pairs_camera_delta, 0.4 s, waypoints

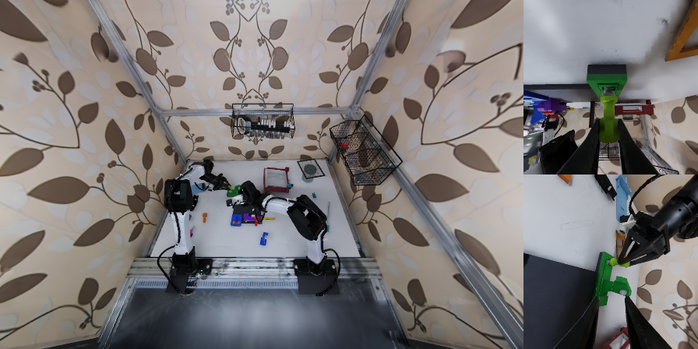R -132 118 921, -58 -4 81, -18 -97 -18, 34. L -211 82 1001, 71 46 53, 3 -77 63, 22. Camera 896, -2 -64 -77

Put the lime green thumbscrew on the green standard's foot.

R: grip=+1 | L: position x=-1 y=+6 z=+4 rotation rx=-0.3 ry=-0.4 rz=+0.3 grip=-22
